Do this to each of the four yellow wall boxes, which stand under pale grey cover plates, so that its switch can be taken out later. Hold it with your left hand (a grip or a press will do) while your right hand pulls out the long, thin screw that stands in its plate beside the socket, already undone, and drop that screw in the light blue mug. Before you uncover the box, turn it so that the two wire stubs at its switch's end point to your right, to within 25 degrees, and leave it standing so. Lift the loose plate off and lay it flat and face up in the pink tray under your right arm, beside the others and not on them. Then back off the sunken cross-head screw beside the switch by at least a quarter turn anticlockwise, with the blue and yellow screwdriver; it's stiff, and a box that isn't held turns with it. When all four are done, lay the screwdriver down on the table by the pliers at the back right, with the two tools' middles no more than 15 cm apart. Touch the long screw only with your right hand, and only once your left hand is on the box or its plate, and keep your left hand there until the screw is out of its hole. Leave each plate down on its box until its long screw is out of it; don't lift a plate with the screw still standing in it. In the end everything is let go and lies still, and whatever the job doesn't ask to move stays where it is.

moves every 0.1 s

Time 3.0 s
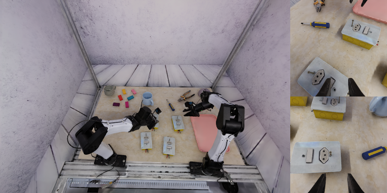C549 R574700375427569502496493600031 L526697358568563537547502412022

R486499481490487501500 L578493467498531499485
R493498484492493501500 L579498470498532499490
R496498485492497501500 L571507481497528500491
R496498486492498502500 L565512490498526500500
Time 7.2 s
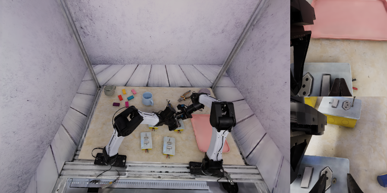C549 R563708373428568490486500599030 L566709354578563503505498400000

R500505498 L493510496
L494509497
L496505498
L496506498
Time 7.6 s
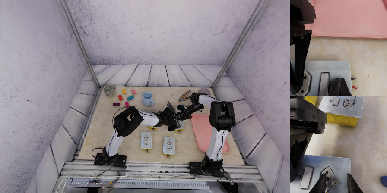C549 R563709373428568489486501599030 L565710353578563503505498400000

L496505498
L496505498
L496505498
L496505498
L496505498
L496505498
L496505498
L496505498
L497505498
L497505498
L497505498
L497504498
L497504498
R500499500500500500470 L498504499
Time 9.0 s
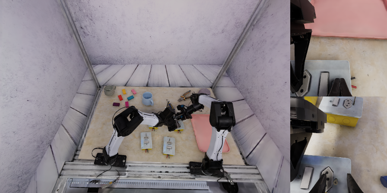C549 R563709373427568489486501599021 L565710353578563503505498400000

R500499500500500500470 L498504499
R500499500500500500489 L498503499
L499503499
L499503499
L499503499
R500497500 L499503499
R500496499 L499503499
R500494499 L499503499
R500492499 L499503499
R500491499 L499503499
R500489499 L499503499
R500487500 L499503499
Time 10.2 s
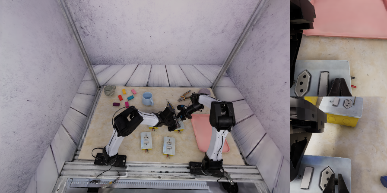C549 R563709373427568489486501599004 L565710353578563503505498400000

R500486501 L499503499
R500487501 L499503500
R500488501 L499503499
R500490500 L499503499
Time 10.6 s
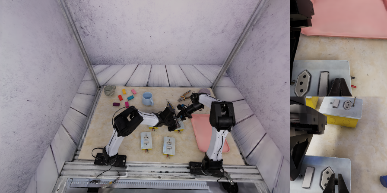C549 R563708373427568488486502599004 L565710353578563503505498400000

R500490501 L499503500
R500490501 L499503499
R500490501 L499503500
R500491500 L499503499
R500493500 L499503499
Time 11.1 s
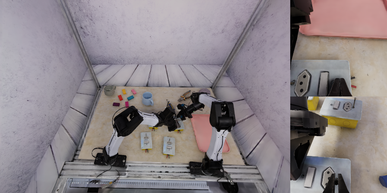C549 R563706373427568488486502599004 L565710353578563503505498400000

R500495501 L499503500
R500498502 L499503500
R500500502 L499503500
R500501502 L499503500
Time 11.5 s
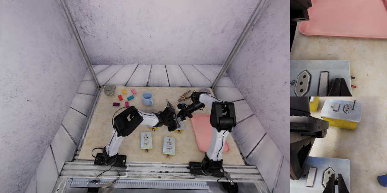C549 R563705373427568488486501599004 L565710353578563503505498400000

L499503500
L499503500
L499503500
L499503500
L499503500
L499503500
R501490503498502500497 L499503500
R502479504496504501497 L499503500
R499469527496513502497 L499503500
R497466546496522503497 L499503500
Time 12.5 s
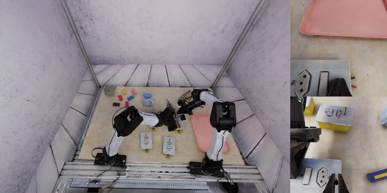C549 R563698379427568494491499600004 L565710353578563503505498400000

R477471556496528503497 L495496498498500503500
R458481558496531504497 L491488496497501505500
R441490556495532504497 L489469494498501504500
R433489559498533504497 L491449494
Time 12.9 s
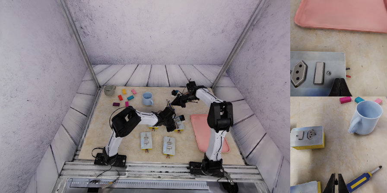C549 R550692393425566511516502599004 L560710350571570499506493400000

R435486563500535504497 L485434484503504497500
R439483569502537505497 L481418475506508490500
R440487572503538506497 L476424463509510486500
R438495575504537506497 L471442453509511486500
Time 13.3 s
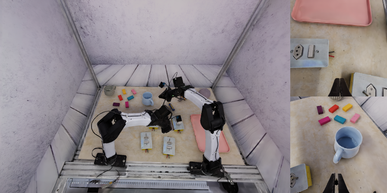C549 R527685408429562532542503591004 L548697339568573496503492400000

R444512567503534504497 L470466447507512488500
R451523560502531502497 L471479445506511490500
R465522546503523501497 L477481452506510488500
R476516535504516500497 L482478458506509487500
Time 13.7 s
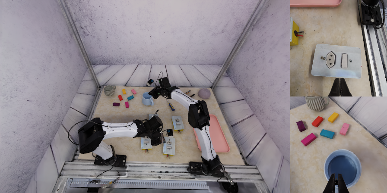C549 R509691420436562545560504580004 L531700318564575487491490401000

R490508526505511500497 L495475473507507485500
R498502521505508500497 L504474483506505484500
R501502516505506500497 L514472496506503484500
R501505514504505500497 L520470503505501484500
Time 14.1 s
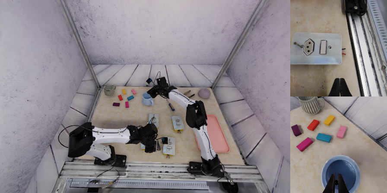C549 R507691422438561548563503577004 L523702309563576484486490401000

R501507513504504500497 L525466508506500483500
R501507513504504500497 L525466509506500483500
R500506512504503500497 L525465509506500483500
R500505508502503500497 L525465509506500483500
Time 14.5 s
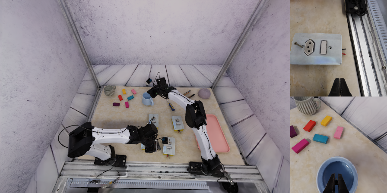C549 R508693424439561551566502575004 L524701309564575484486491401000

R500502505 L524467508505501484500
R500497503 L522471508504501486500
R499496501 L519476507504501488500
R499497500 L515482504503501491500
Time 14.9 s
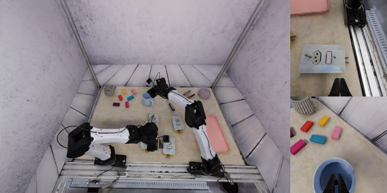C549 R508693426440560553567501574004 L528696311571570487485496401000

R500498499 L509489501502501494500
L505494500501501496500
L502497500
hold
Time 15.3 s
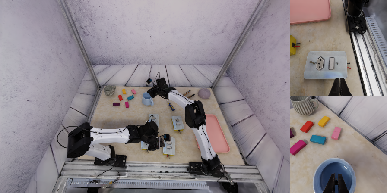C549 R508693426440560553567501574004 L530693311574566487485498401000

hold
L498502499
L498502499
L498502499
L498503499
L498503500
L498503500
L498503499
L498503499
L498503500
L498503500
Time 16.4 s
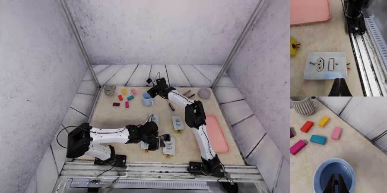C549 R508693426440560553567501574004 L530693311574566487484498401000

R500499499500499500522 L499503500
R500499499500499500522 L499503500
R500499499500499500516 L499503500
L499503500
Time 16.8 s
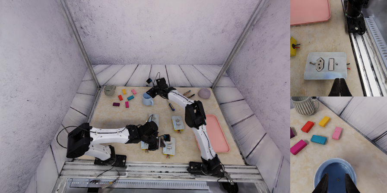C549 R507693425440560553566501575024 L530693311574566487484498401000

L499503500
L499503500
L499502500
L499502500
R512497491494505496505
R524495481489510493505
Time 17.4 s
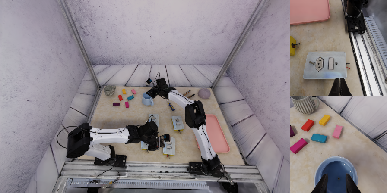C549 R508694424441562551567503574027 L530693311574566487484498401000

R541490464482517490513
R554483451479522488510
R561490443476525487516
R564503440475526486511
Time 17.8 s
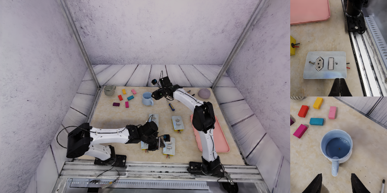C549 R522687409456576547579508561046 L530693311574566487484498401000

R565522437472526484516
R565534435470526483510
R565534435470525483515
R566529435472525483511
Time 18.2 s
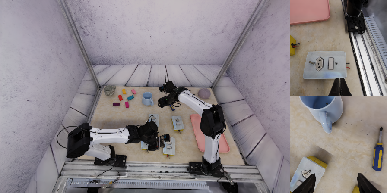C549 R538694389475592530591511541065 L530693311574566487484498401000

R567522435473525483516
R567519435473525483511
R561518440476522484513
R556518445478520485508
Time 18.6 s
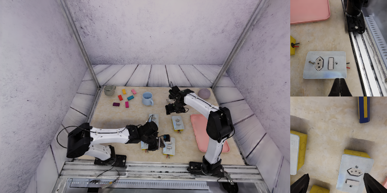C549 R554698372492599510598506519084 L530694311574566487484498401000

R543514459483515488507
R532510471488511491500
R521505483493507494500
R514503488496504495500
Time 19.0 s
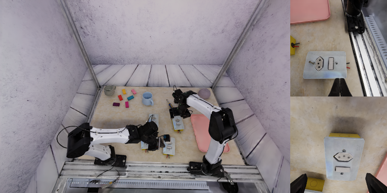C549 R561701365497600500600503509088 L530694311574566487484498401000

R511501491497503495500
R510501492498502495500
R510501492498502495500
R510501492498502495500
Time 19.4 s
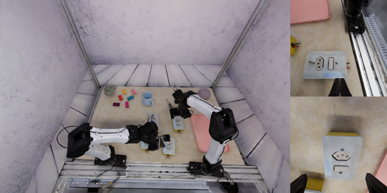C549 R562701364499600500600501508088 L530694311574566487484498401000

R508501493498502496500
R505501496498501497500
R503501497
hold
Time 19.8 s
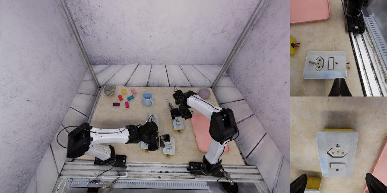C549 R564701363502600498600498507088 L530694311574566487484498401000

hold
hold
hold
R498508505502500501500
R497516508503500502500
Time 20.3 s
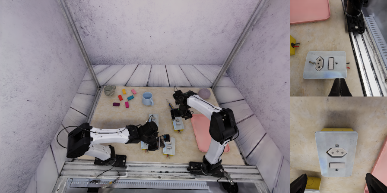C549 R564702363502600498600498507088 L530694311574566487484498401000

R497525508503500502500
R497530507503500502500
R498530504501500501500
R499528501499500500500
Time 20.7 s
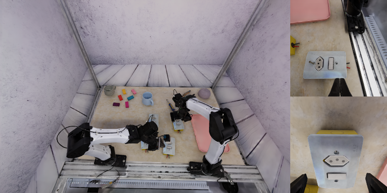C549 R564709362502600499600498507088 L530694311574566487484498401000

R499520503
R499515504
R498510504
R499509503
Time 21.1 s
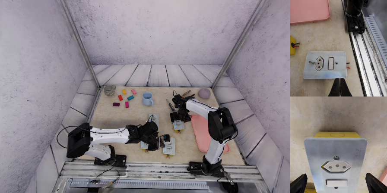C549 R564711362502600499600498507088 L530694311574566487484498401000

R499509502
R499509501
R500508501
R500505500
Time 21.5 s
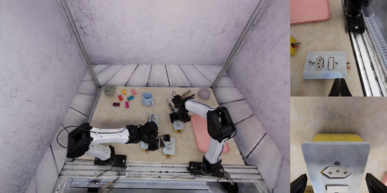C549 R564713362502600498600498507088 L530694311574566487484498401000

hold
hold
hold
R500499500500500501474
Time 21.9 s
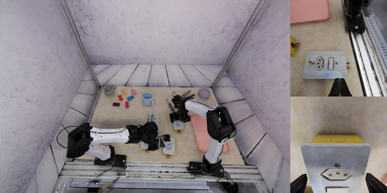C549 R564713363502600499600498507083 L530694311574566487484498401000

R500499500500500501474
R499499500500500501486
R499499499500500500488
R499499499500500500488
R499499499500499500488
R499500500500498500490
R499500500500496500490
R500500500500484500490
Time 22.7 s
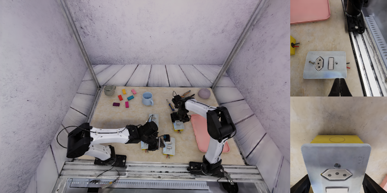C549 R564713363502600499600498508075 L530694311574566487484498401000

R500500500500472500490
R500500500500458500490
R500500499500448500490
R500500500500442500490
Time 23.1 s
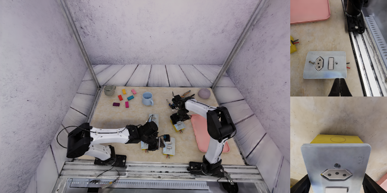C549 R564713363501600499591499542075 L530694311574566487484498401000

R500500500500438500490
R500500500500437500490
R501500500500436499490
R501500500500442499490
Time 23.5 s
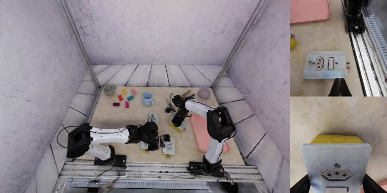C549 R565713364501600500553499585075 L530694311574566487484498401000

R501500500500447499490
R501500500500462499490
R501500500500475499490
R501500500500486500490
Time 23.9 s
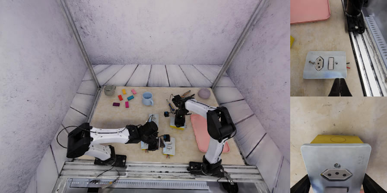C549 R565713364501600500521499598075 L530694311574566487484498401000

R501500500500492500490
R501500500500495500490
R501500500500497499490
hold
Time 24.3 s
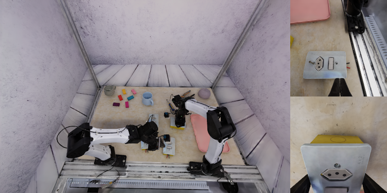C549 R565713364501600501516499599075 L530694311574566487484498401000

hold
hold
hold
R502491496498500499490
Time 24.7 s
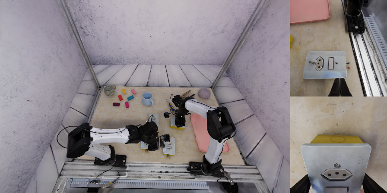C549 R565713364501600501515499599075 L530694311574566487484498401000

R504481491496501498490
R507470492496506499490
R510461496498510499490
R529458502501526500490
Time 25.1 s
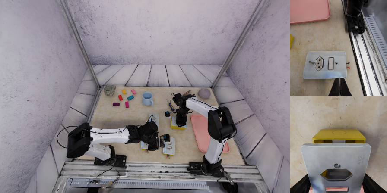C549 R567708363503600496519503598075 L530694311574566487484498401000

R547457505504541501490
R563470505504551501490
R568482506504554501490
R569495504503554500490
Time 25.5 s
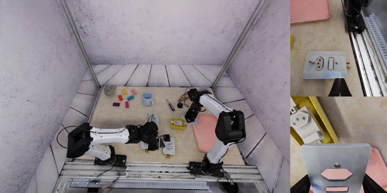C549 R588700365502600499563500578075 L530694311574566487484498401000

R570503500501554500490
R572505501502555500490
R573505504503555500490
R571509508504552499490
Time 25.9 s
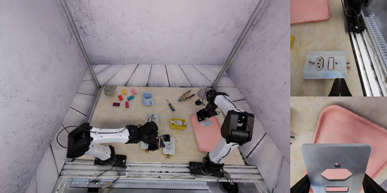C549 R613702363501600498595499531075 L530694311574566487484498401000

R568514511504548499490
R559524515505530499490
R552530517506514498490
R535532514505505498490
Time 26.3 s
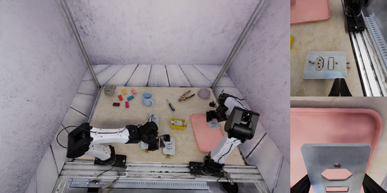C549 R631711363501600497600499499075 L530694311574566487484498401000

R521532512504502498490
R508528505502501499490
R500525501500500501490
R500516501
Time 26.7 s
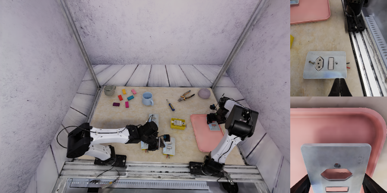C549 R634720363501600497600499498075 L530694311574566487484498401000

R500508503
R500503505
R499502504
R499502503
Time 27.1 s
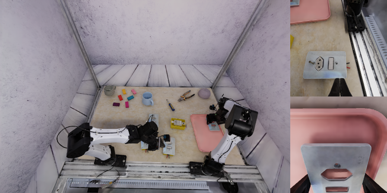C549 R634721363501600497600499498075 L530694311574566487484498401000

R499502503
R499502502
R499502501
R499502501
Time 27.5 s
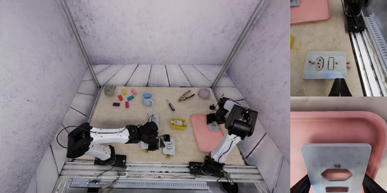C549 R634721364501600498600499498075 L530694311574566487484498401000

hold
hold
hold
hold
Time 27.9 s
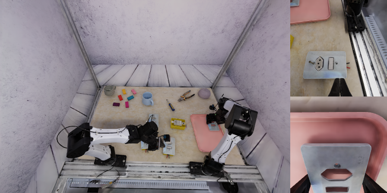C549 R634721364501600498600499498075 L530694311574566487484498401000

hold
R500499500500500500514 L512507501500499498500
R500499500500500500508 L525515502501498496500
R500499500500500500505 L526525499500499498500
